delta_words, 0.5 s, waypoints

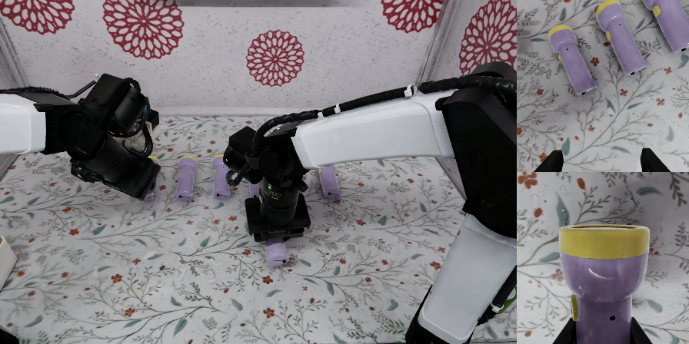R 36 511 416, -2 98 18, 99 0 14, 36. L -224 439 489, 3 85 53, 92 18 -34, 63. Camera 574, 1 65 76, 100 -1 0

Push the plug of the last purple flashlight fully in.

R left 13 up 44 away 49 tipnear 9 cw 34 tipleft 1 close 36 L right 3 up 23 near 12 tipaway 16 cw 11 tipright 1 close 40
